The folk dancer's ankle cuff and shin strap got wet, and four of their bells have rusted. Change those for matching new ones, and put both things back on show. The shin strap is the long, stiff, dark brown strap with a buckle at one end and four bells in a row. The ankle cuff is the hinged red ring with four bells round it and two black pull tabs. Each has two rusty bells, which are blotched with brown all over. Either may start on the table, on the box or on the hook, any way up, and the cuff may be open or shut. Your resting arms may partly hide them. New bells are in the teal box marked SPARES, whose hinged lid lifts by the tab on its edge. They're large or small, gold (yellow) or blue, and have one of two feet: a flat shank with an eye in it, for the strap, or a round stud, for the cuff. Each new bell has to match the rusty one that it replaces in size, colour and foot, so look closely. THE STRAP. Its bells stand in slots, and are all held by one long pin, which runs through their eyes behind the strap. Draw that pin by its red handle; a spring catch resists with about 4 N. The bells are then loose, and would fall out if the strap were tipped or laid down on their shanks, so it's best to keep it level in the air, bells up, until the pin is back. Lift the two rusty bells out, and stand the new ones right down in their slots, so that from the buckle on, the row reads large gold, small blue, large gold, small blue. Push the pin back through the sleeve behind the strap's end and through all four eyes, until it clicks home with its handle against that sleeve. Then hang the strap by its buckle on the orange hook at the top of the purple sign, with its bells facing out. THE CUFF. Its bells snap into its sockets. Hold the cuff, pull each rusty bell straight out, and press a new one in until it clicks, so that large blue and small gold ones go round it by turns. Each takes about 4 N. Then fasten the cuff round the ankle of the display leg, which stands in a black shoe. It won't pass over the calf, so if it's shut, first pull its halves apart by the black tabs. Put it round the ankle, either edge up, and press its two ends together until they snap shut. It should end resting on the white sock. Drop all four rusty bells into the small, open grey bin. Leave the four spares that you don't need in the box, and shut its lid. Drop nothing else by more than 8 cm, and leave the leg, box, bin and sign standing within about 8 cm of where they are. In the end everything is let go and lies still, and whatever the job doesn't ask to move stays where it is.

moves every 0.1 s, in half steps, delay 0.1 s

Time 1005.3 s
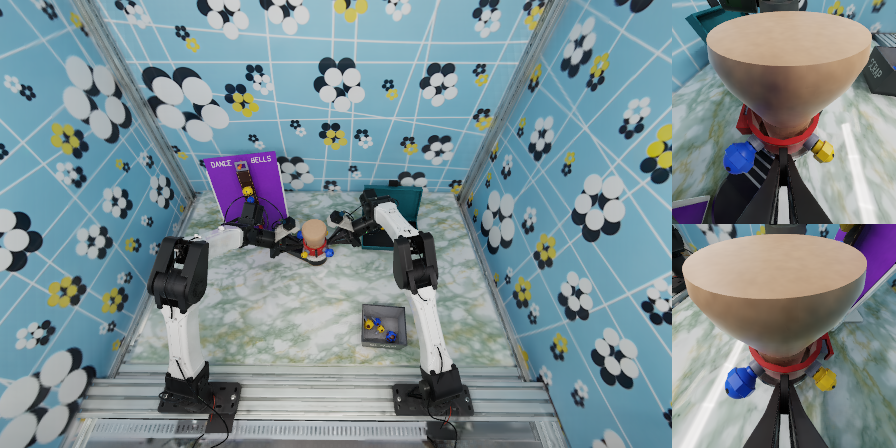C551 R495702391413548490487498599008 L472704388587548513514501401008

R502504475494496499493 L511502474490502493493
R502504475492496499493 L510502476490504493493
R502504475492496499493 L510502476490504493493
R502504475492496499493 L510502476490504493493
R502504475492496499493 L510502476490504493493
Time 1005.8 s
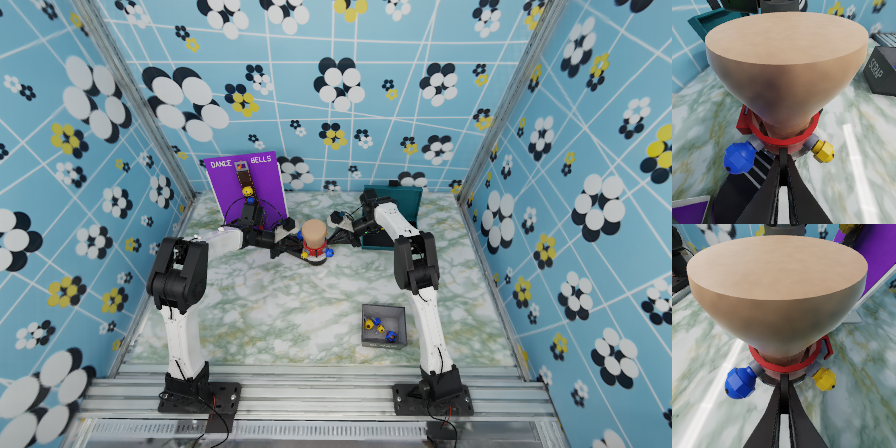C551 R495702391413548490488498599008 L472704388587547513514502401008

R502504475492496499493 L510502476490504493493
R501504477492496499493 L509502480491504496493
R502504481494498499493 L507500483493504497493
R500502485 L506500487493502497493
R499502487 L505500489494502498493
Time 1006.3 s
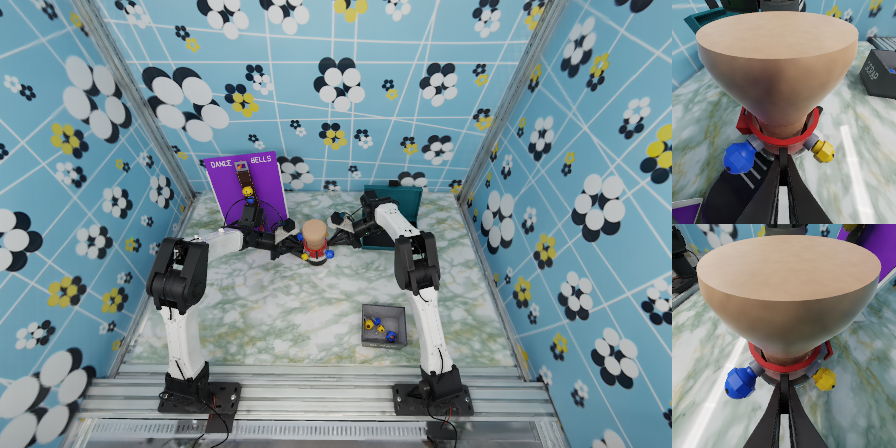C551 R496702390413549489487499599008 L473705387588546512514499401008

R498502490 L503500493
R497502492 L502500494
R499502493 L502500494
R501502494 L502500494
R501502494 L502500494
R500502496 L502500496
R500502496 L502500496
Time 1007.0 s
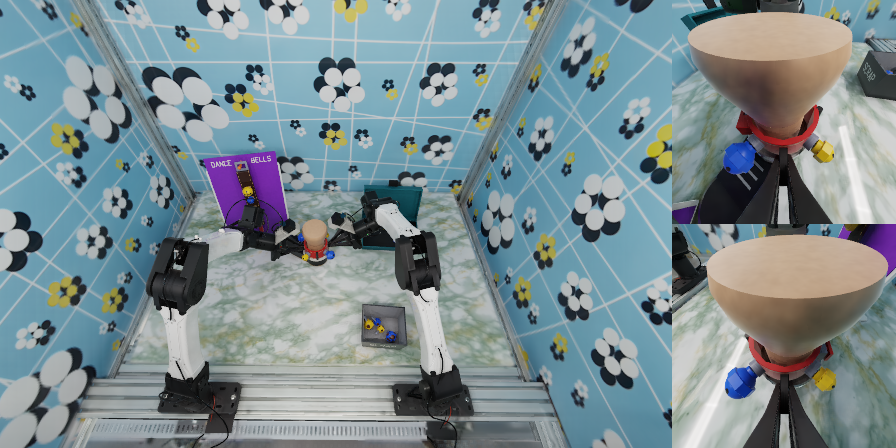C551 R496702389413548489487500599008 L473705386588546511513499401008

hold
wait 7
R501502498498498499521 L501500498498500499521
R501502498498498499521 L501500498498500499521
R498502504502500501516 L500500500500500500516
R493500525514502504500 L501494507
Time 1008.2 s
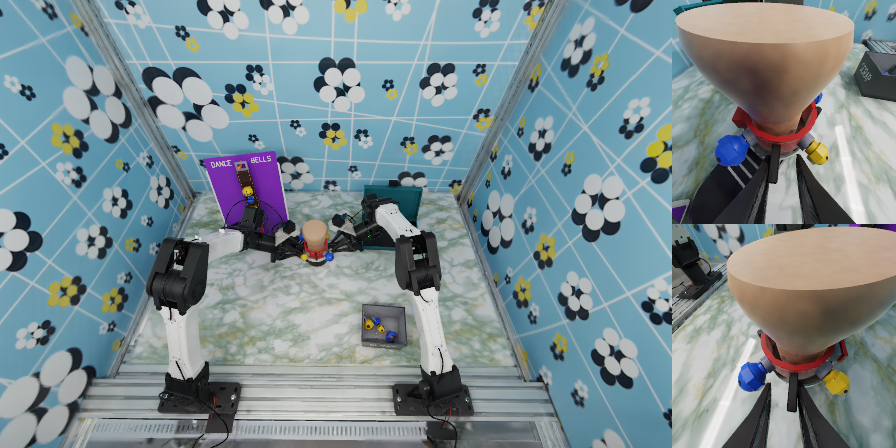C551 R497702385414549484486509599027 L473706384588547510513495401027

R493500532516502503500 L503492508
R491500531518502503500 L503492508
R510490522514498502500 L487488499503502499500
R529482513508496501500 L474484489500504500500
R551470522510498498500 L459474484
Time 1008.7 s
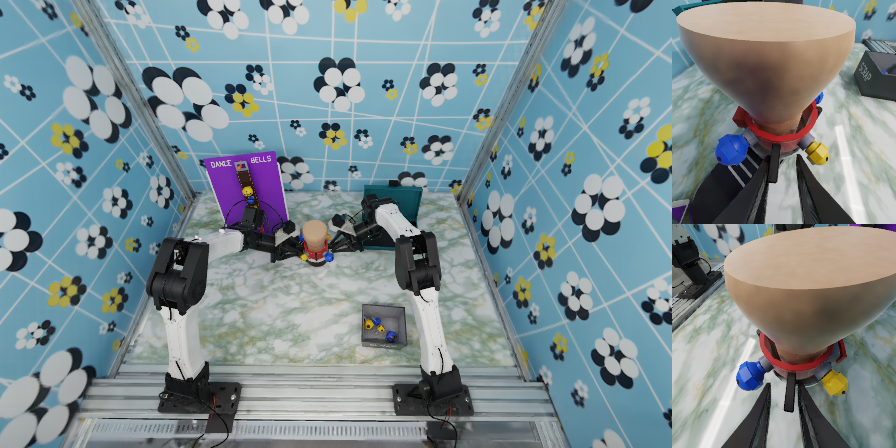C551 R497702385414549484486507599027 L472706384588547509513496401027

R569466536512502497500 L446462483498504499500
R567474537513504495500 L454454485
R561482546522510485500 L457434488503504497500
R556490552528514475500 L459420489504504495500
R557488564537520466500 L458408491504502495500
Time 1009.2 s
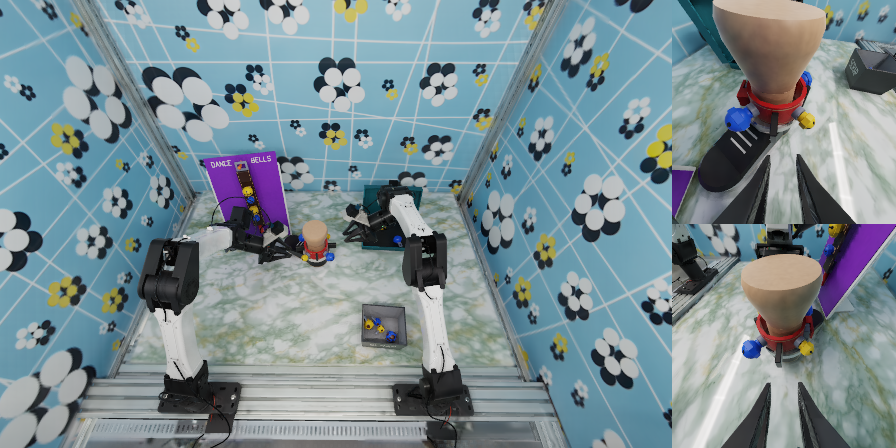C551 R509696392415552490490503599027 L463704381587548507513491401027

R562470574544522463500 L456402490504502495500
R567450583550526460500 L460400496508500497500
R575440593555528458500 L461398505512500497500
R578444592553528458500 L475424502510500498500
R578450592553528458500 L486446498508502497500
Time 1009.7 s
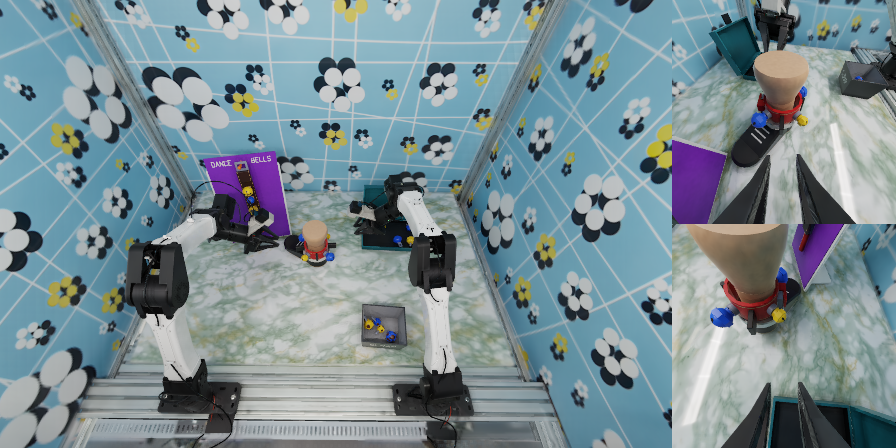C551 R519695401429569509500486599027 L455690383588547510514495401027

R578450592551530457500 L498468490
R580444593553530458500 L501474492
R581436594555530458500 L500472496
R581428594555530458500 L501472498
R582424597557530459500 L500474500
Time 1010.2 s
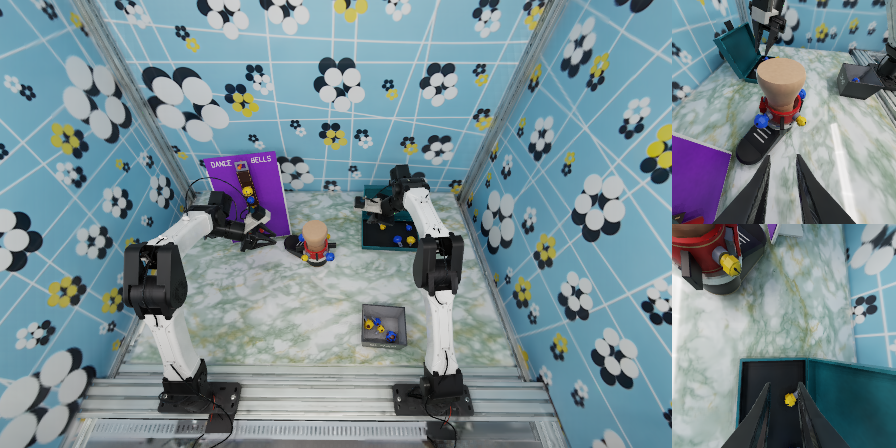C551 R530694412451581532507467594027 L454687383588546509513495401027

R582420597557530459500 L499476502
R582416597559530460500 L499486502
R581412594559530460500 L497496501
R563416575549524471500
R557416570549520473540 L497504501
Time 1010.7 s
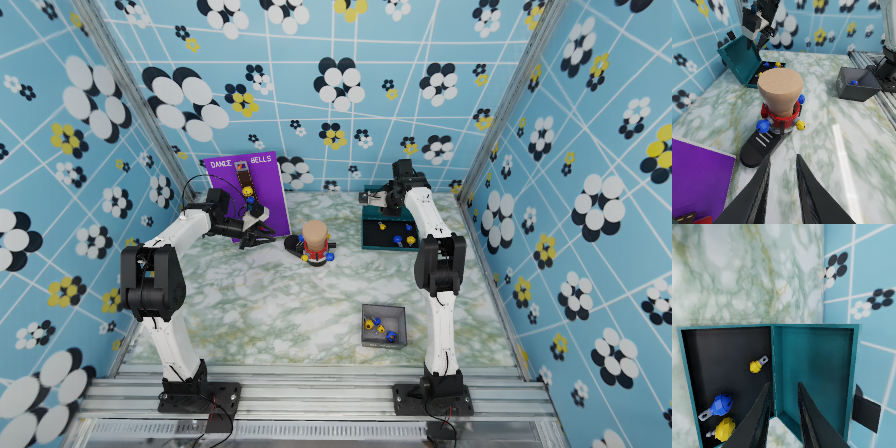C551 R542691423475581553508447585027 L454684383589545510512498401027

R554416567546518474540 L500504500
R552416566545518476524
R544416560544516480500
R538422558540514483500
R533428554538512484500
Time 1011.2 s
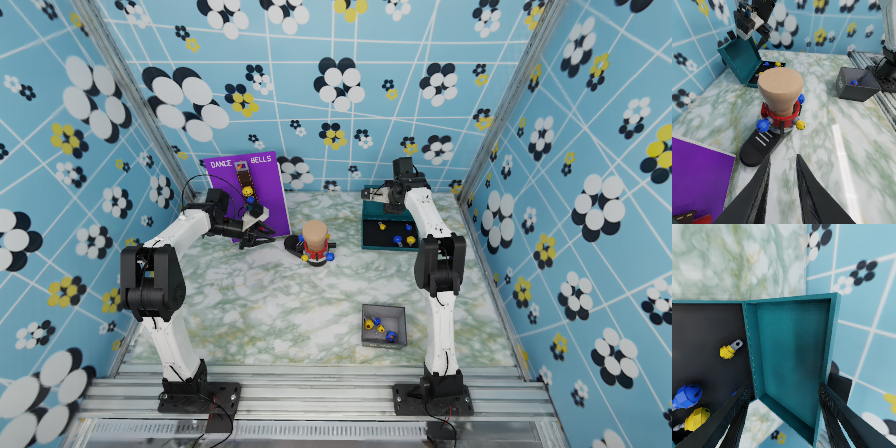C551 R548689429490577563507437577069 L454684383589545510512497401027

R531434550535510485500
R528438551534510486500
R526442550534510486500
R524448550532510487500
R522452549532508487500
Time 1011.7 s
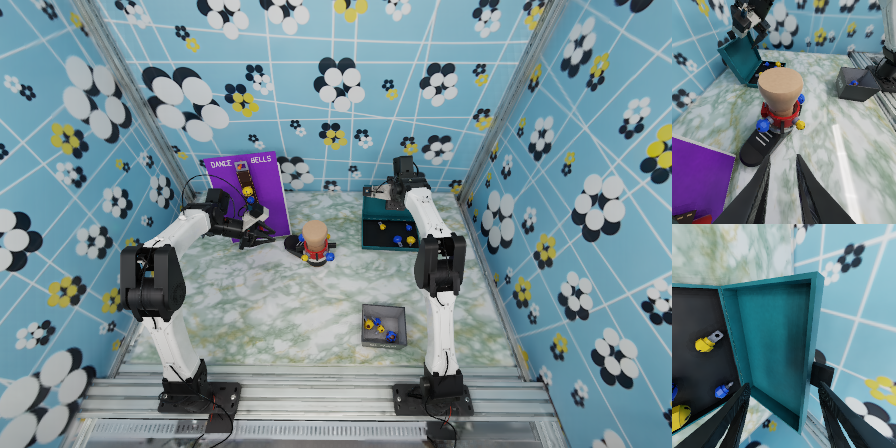C551 R551686433497572569506431572069 L454684383589545510512497401027

R519458543528506490500
R514460539525506493500
R512466533522504494500
R511468531519504495500
R511468531519504495500
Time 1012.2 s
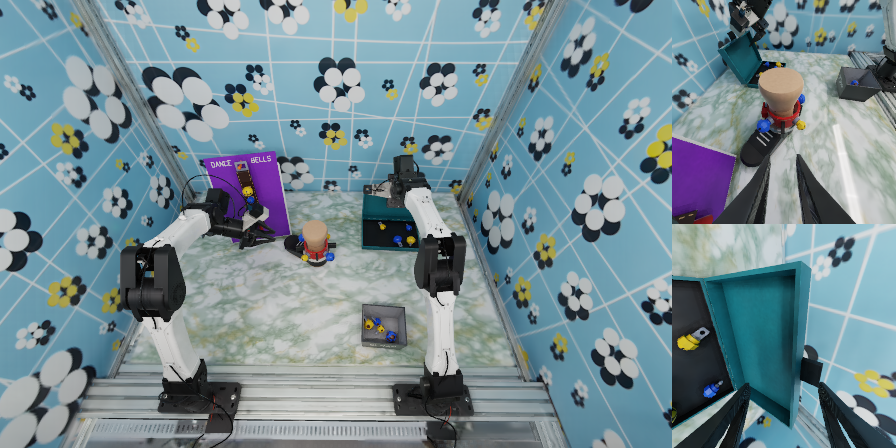C551 R553684435500570572505428570069 L454684383589545510512498401027

R509468530519504495500
R507470529519504497500
R505474524516502498500
R503480519513502499500
R501488513509500499500
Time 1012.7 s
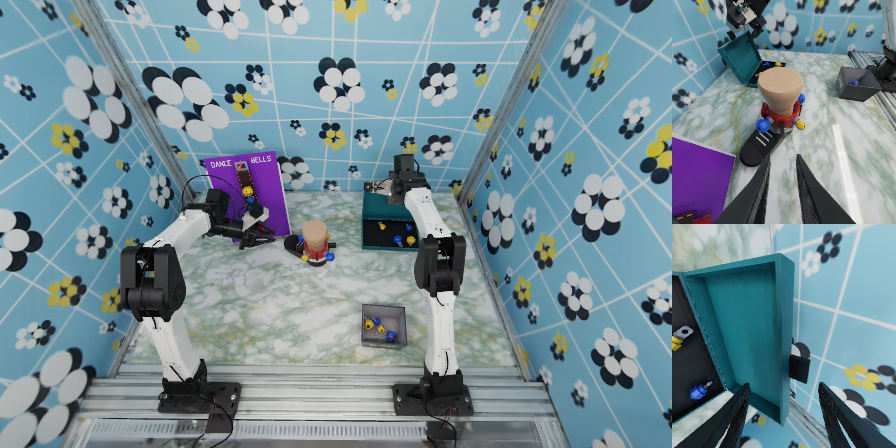C551 R554682437502565576504424565069 L454684383589545510512498401027

R499494506
hold
R499504497
R500506496
R500506496
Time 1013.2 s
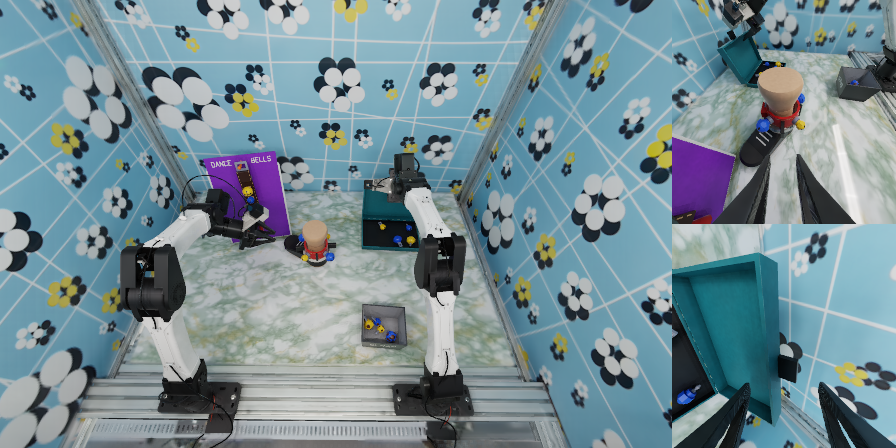C551 R554680439502562578504422562069 L454684383589545510512498401027

R500506496
hold
hold
hold
R500496500
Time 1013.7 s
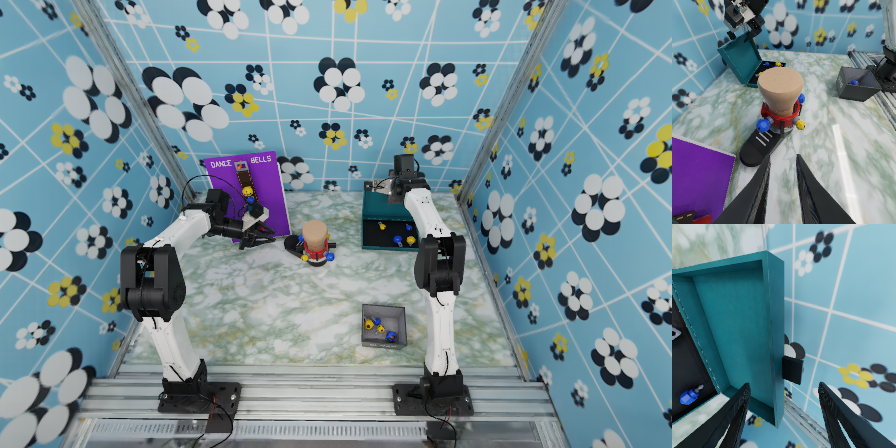C551 R554681438502563578504422563069 L454684383589545510512498401027

R500496500
R502506512
R500518524
R502534536502502501500
R503548543502502501500
R504540515
R504518491502502501500
R503492467499502502500
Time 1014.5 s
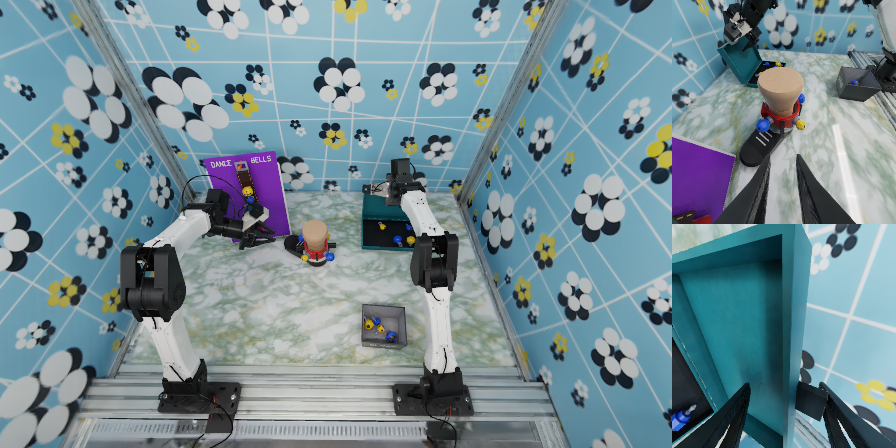C551 R553689443503563578504422563069 L454684383589545510512498401027

R501484442491502501500
R500484424487502501500
R496484413484502502500
R496492403481502503500
R494500397480502502500
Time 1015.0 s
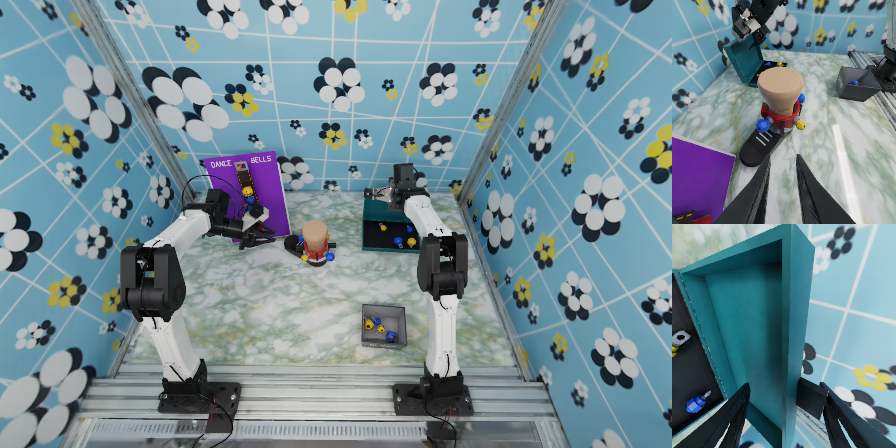C551 R554687434503564577504423563069 L454684383589545510512498401027

R493506414481502503500
R493518414478502501500
R492526407473502502500
R492528412473502502500
R492538403464502502500
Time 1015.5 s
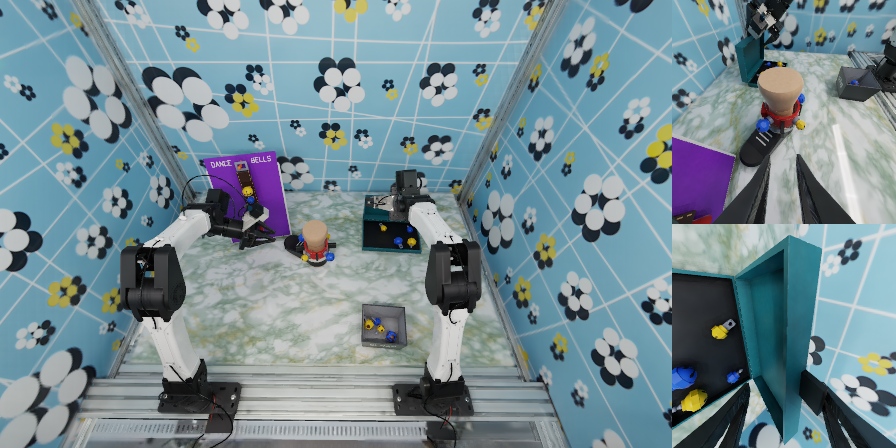C551 R554685420502568573504427568070 L454684383589545510512498401027

R492546398460502502500
R491546405462502501500
R489552399458502501500
R487552399457502503500
R489538415463502504500
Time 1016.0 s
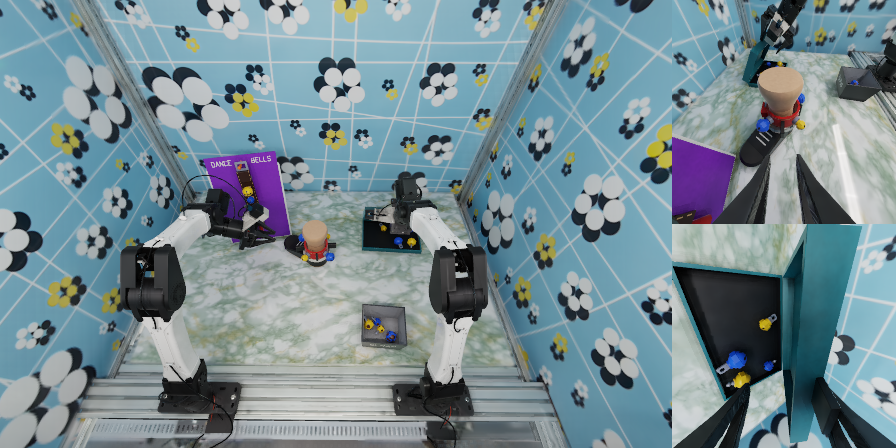C551 R553692408503579561505439579070 L454684383589545510512498401027

R490548413459500504500
R489554415456500505500
R487550425461500505500
R487560429459500504500
R487566435459500504500
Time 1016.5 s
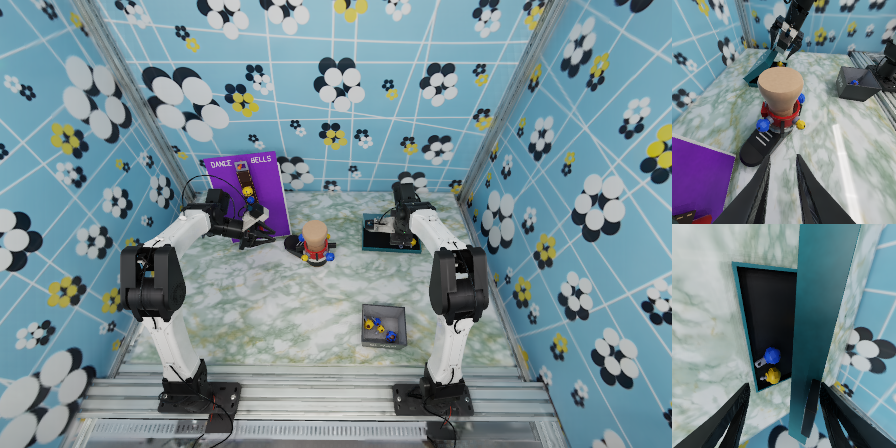C551 R553698398502588547506453588070 L454684383589545510512498401027

R487572440458500506500
R487560449465500505500
R487550460470500504500
R489538471476500505500
R488536477476500505500
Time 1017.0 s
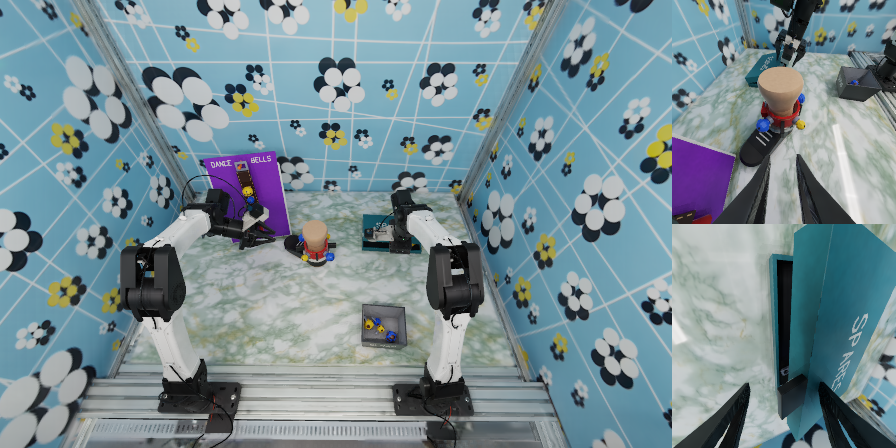C551 R553707393502594534506466594070 L454684383589545510512498401027

R487534479478500506500
R488526482481500505500
R489522484485500504500
R490522487487500505500
R490524487489500504500
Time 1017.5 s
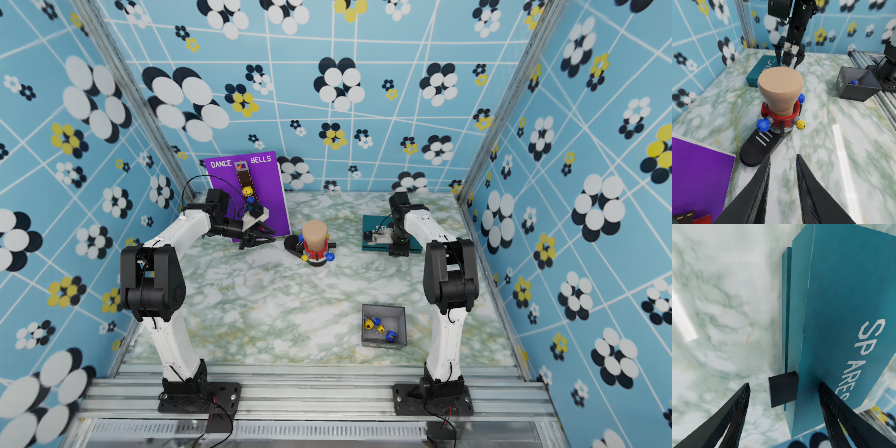C551 R553711392502596528506472596070 L454684383589545510513498401027

R490522487489500504500
R491516485489500504500
R491516485489500504500
R491516485489500504500
R491516485489500504500
R491514485489500504500
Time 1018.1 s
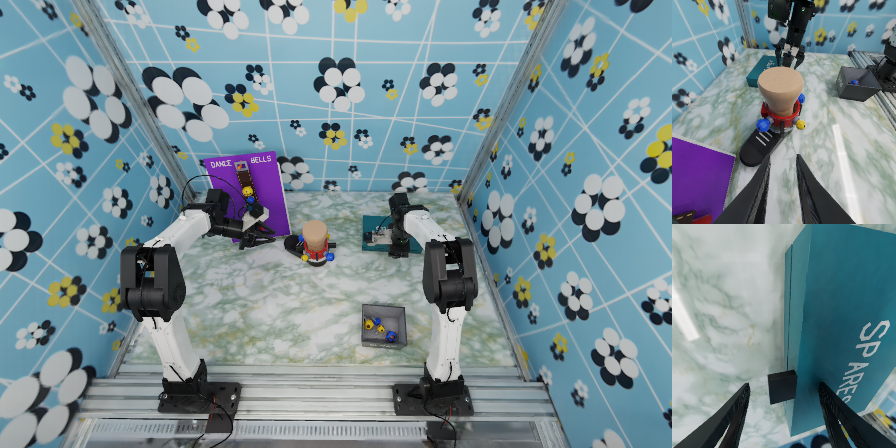C551 R553713392502596527506473596070 L454684383589545510513498401027

R492510488491500505500
R491510490494500504500
R493510491494500504500
R494510489494500504500
R494510489495500502500
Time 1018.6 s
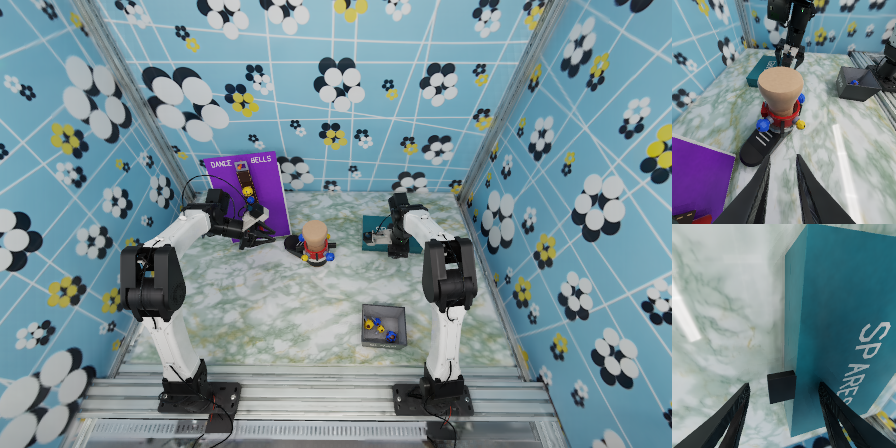C551 R552713392501597526507474596070 L454684383589545510513498401027

R496510489
R496510489
R496508489
R496508489
R496508489
R498508490
R498508490
R498508490
R498508490
R497508492
R497508492
R497508492
R499486478489498500500
R501466463485498500500
R500430454485500500500
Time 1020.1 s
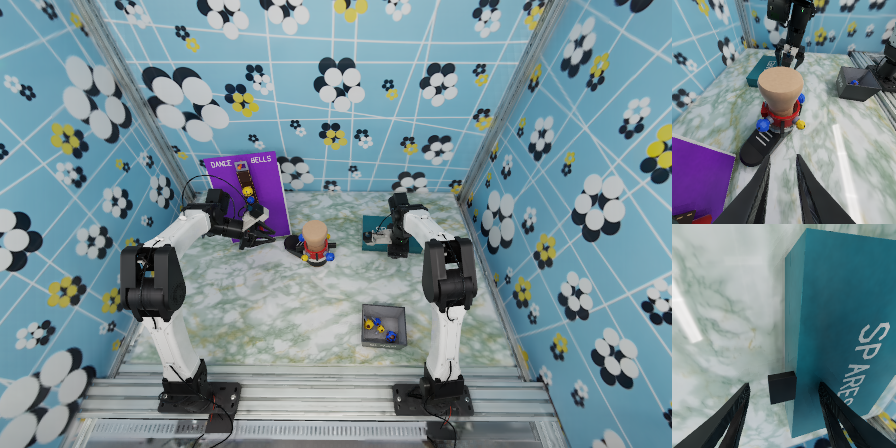C551 R552713391500597524508476597070 L454684383589545510513498401027

R506396455489500495500
R509364469505500493500
R511334494525502493500
R513348514535502495500
R516372529537504494500
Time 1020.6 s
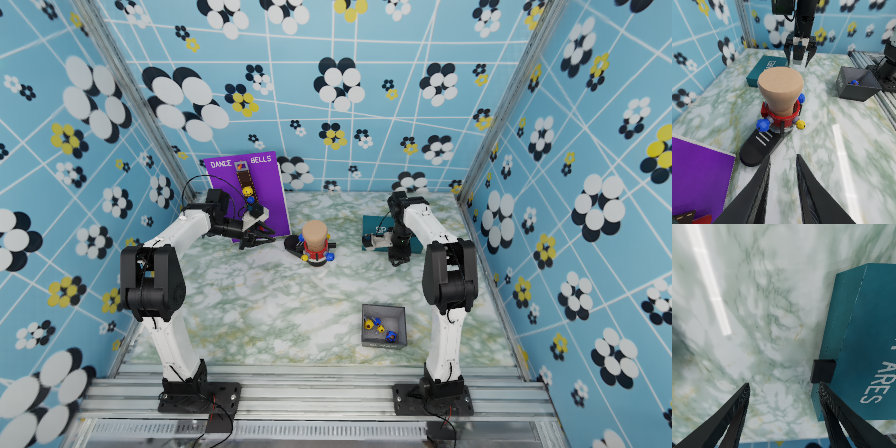C551 R549705379497600508506492600070 L454684383589545510513498401027

R517406536535504494500
R518426538532504492500
R517428540532504492500
R517428540532504492500
R517430540532504492500
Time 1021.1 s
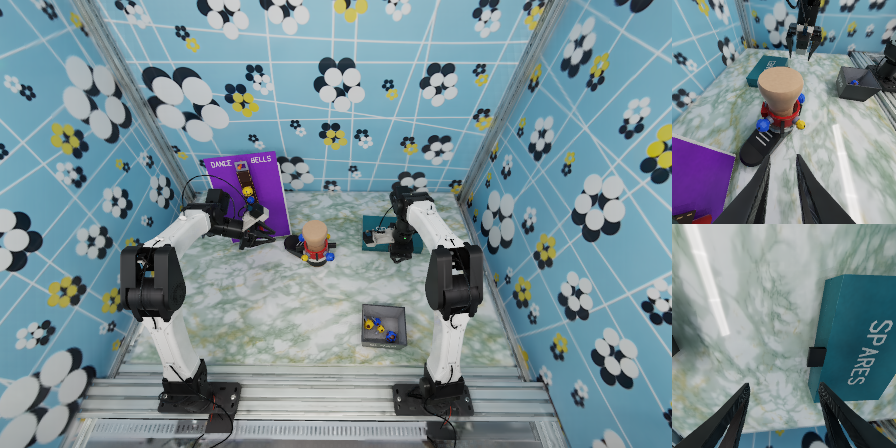C551 R549699378497599511506490599070 L454684383589545510513498401027

R515440535527504494500
R512464523517504496500
R508490512508502497500
R506508502
R503510499
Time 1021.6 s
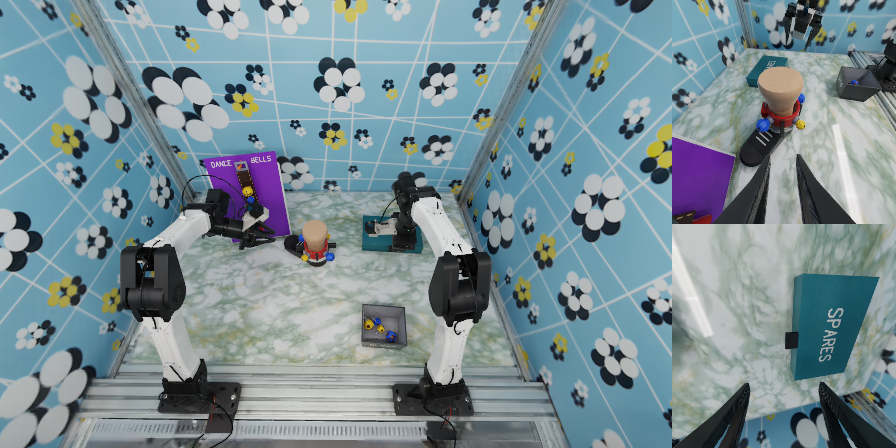C551 R551689383500597524507476597070 L454684383589545510513498401027

R502512496
R501512494
R501512494
R501508494
R499506497
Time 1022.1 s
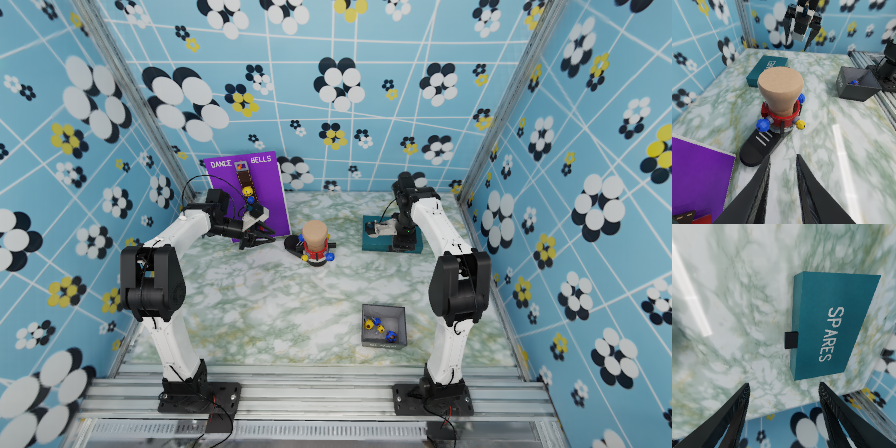C551 R551690383500597524507476597070 L454684383589545510513498401028

R499504497
hold
hold
hold
hold
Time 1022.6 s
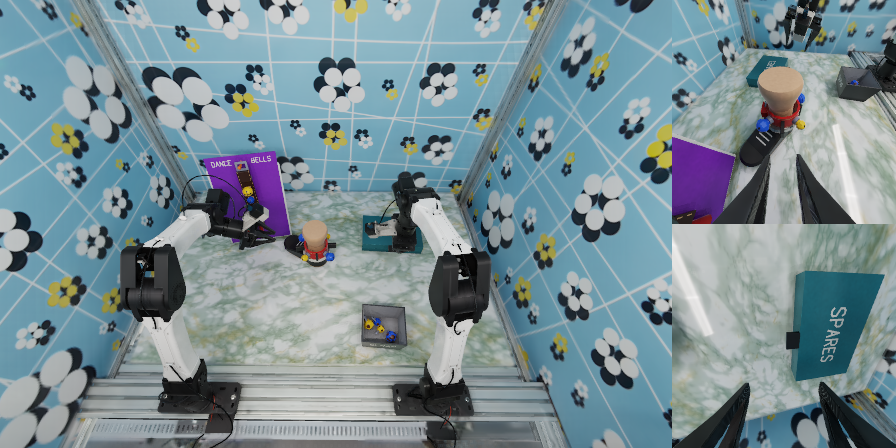C551 R551691383501597523507477597070 L454684383589545510513498401028

hold
hold
hold
hold
hold
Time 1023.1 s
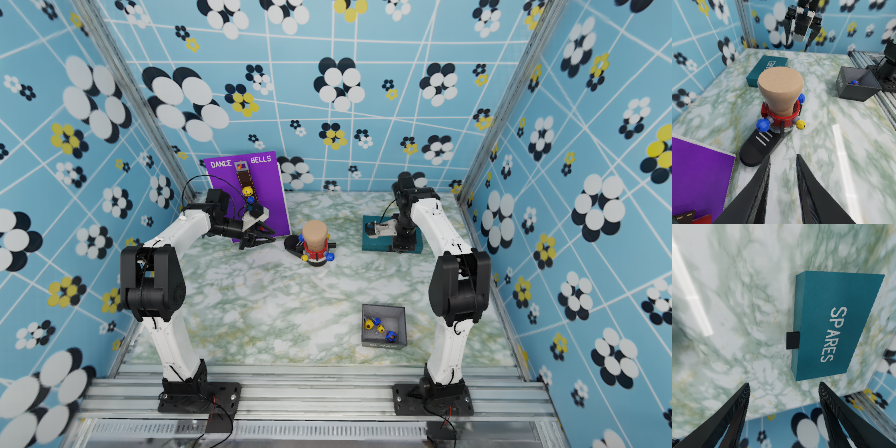C551 R551691383501597523507477597070 L454684383589545510513498401028

hold
hold
hold
hold
hold
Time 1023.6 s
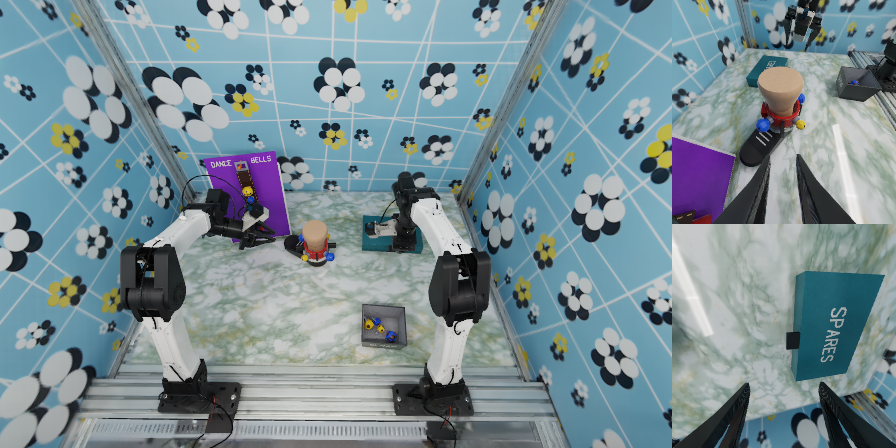C551 R551691383500597523507477597070 L454684383589545510513498401028

done
